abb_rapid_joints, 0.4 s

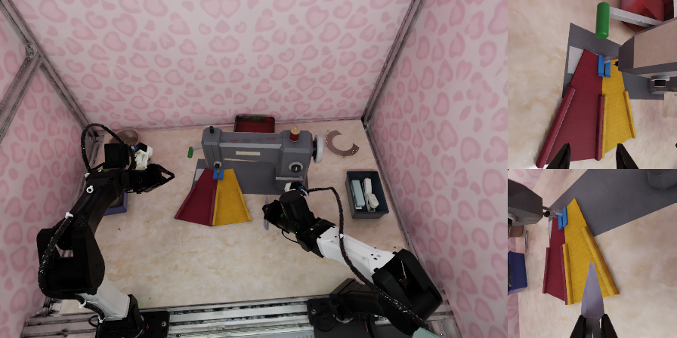R joints 32 71 31 2 -3 61, 295 -108 112, 63 47 -62, -19 -68 -71, 12. L joints 1 96 71 -33 36 -17, 409 208 156, 43 -58 -70, -4 -78 63, 36. Camera -137 -36 998, 55 -4 -83, -7 -100 0
T_ROB_R: MoveAbsJ [32.1,71.5,31.3,2.1,-3.2,61.3], vmax, fine, tool0;
T_ROB_R: g_MoveTo 12.2;
T_ROB_L: MoveAbsJ [0.7,96.1,70.5,-32.5,36.1,-16.9], vmax, fine, tool0;
T_ROB_L: g_MoveTo 35.8;

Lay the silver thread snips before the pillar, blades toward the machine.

T_ROB_R: MoveAbsJ [29.8,71.6,32.6,-8.2,4.9,47.8], vmax, fine, tool0;
T_ROB_R: g_MoveTo 0.0;
T_ROB_L: MoveAbsJ [4.2,111.1,90.3,-48.1,28.2,3.9], vmax, fine, tool0;
